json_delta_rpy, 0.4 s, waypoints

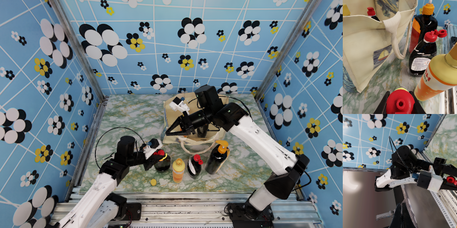R 206 70 383, -28 91 -31, 28 -23 -93, 0. L 209 108 189, 35 -84 -42, -92 -39 1, 26. Camera -112 63 898, 62 0 -79, 0 -100 0

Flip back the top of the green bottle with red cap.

{"right": {"position": {"x": -0.1, "y": 0.0, "z": 0.0}, "grip": 0.63}, "left": {"position": {"x": 0.0, "y": -1.1, "z": -10.0}, "grip": 0.00}}
